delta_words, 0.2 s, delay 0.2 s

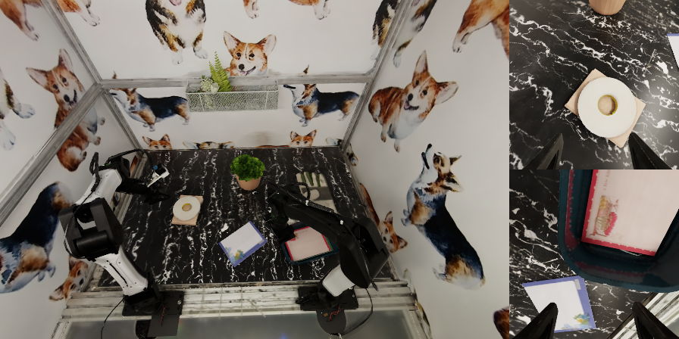R 82 780 333, 2 100 0, 47 -1 -88, 74. L -376 741 496, 61 74 28, 52 -10 -85, 64. Camera 884, -1 77 64, 100 1 0

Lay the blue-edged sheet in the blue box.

R left 128 down 23 away 5 tipaway 1 ccw 8 tipleft 1 close 1 L right 0 open 1
